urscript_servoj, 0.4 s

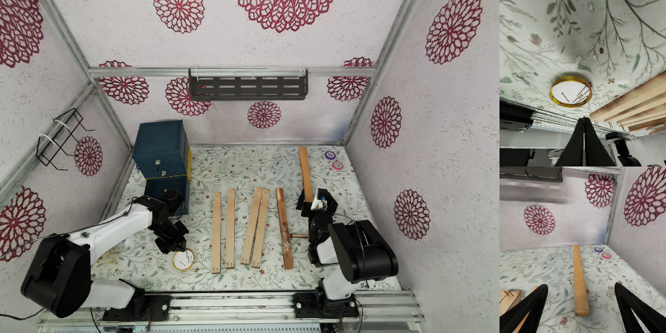R joints 5 92 8 79 16 1, 350 -316 143, 98 -18 -7, -18 -98 1, 94. L joints -22 82 48 -60 17 -65, 173 178 74, -16 -26 -95, 69 -72 8, 0. Camera -111 -55 872, 64 -1 -77, -1 -100 0
servoj([0.0911, 1.6006, 0.1315, 1.3818, 0.2788, 0.0258]) # right
rq_move(0) # right
servoj([-0.3868, 1.4317, 0.8444, -1.0416, 0.3001, -1.1350]) # left
rq_move(254) # left

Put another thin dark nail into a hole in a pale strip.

servoj([-0.6532, 1.3460, 0.9339, -0.7103, 0.0368, -0.8979]) # left
rq_move(255) # left
